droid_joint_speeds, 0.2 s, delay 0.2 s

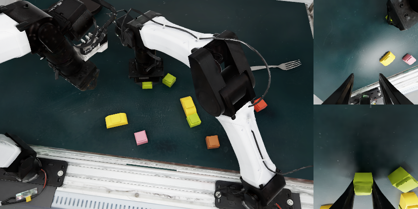R joints 46 135 111 -67 0 37, 313 21 17, 0 -1 -100, 16 -99 1, 31. L joints -30 78 64 -65 0 0, 230 175 134, 16 -9 -98, -49 -87 0, 54. Camera -106 -56 700, 45 5 -89, 12 -99 1

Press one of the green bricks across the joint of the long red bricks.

[0.00, -0.04, 0.21, -0.24, 0.00, 0.00, 1.00, 0.00, 0.00, 0.00, 0.00, 0.00, 0.00, 0.43]
